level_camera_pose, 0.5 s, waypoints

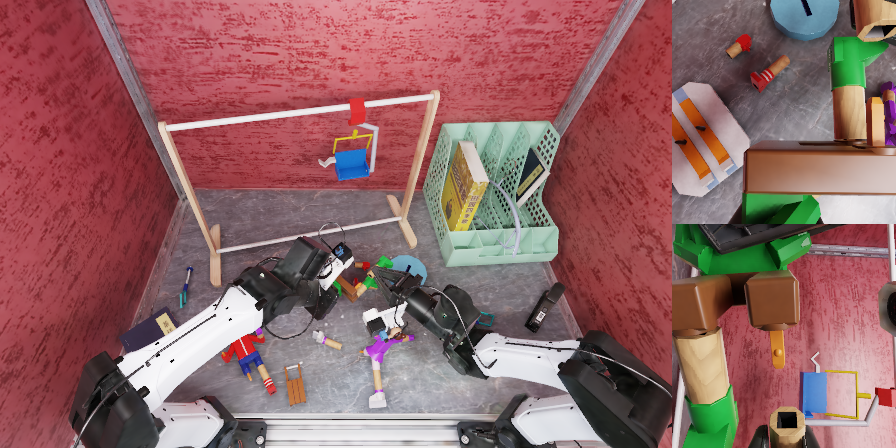R 105 673 411, -73 -1 69, -4 -100 -5, 16. L -1 701 377, 44 80 41, 69 -2 -72, 24. Camera 890, 1 77 63, 100 -2 0
R526668353427499569496400495016 L500675344544580541569498428024

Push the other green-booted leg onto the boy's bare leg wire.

R528670354432502573494400497000 L499676344544581539568498427000
